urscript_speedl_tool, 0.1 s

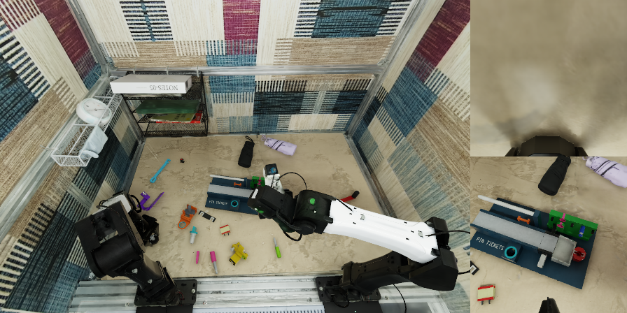R 96 612 337, -14 68 72, 98 1 19, 0. L -327 847 281, 21 97 -9, 39 0 92, 38. Camera 863, -1 78 63, 100 1 0

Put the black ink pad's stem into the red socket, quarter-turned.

speedl(in_tool([0.000, 0.000, 0.000, 0.00, 0.00, 0.00]), a=5) # right
rq_move(255) # right
speedl(in_tool([0.000, 0.000, 0.000, 0.00, 0.00, 0.00]), a=5) # left
rq_move(164) # left
